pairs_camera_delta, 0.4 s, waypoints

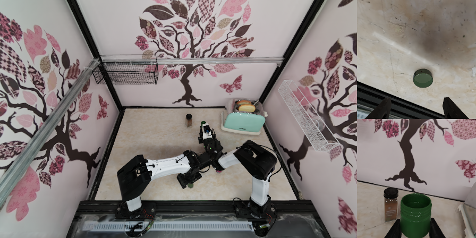R 159 53 899, -12 -78 61, 98 -20 -5, 33. L 57 341 783, 3 69 73, 86 -39 33, 63. Camera 885, -2 -65 -76

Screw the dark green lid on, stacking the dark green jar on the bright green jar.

R: position x=+36 y=-11 z=+0 rotation rx=-0.6 ry=+8.5 rz=+9.8 grip=-15 | L: position x=+9 y=+10 z=+9 rotation rx=+2.1 ry=-6.6 rz=-4.3 grip=+1
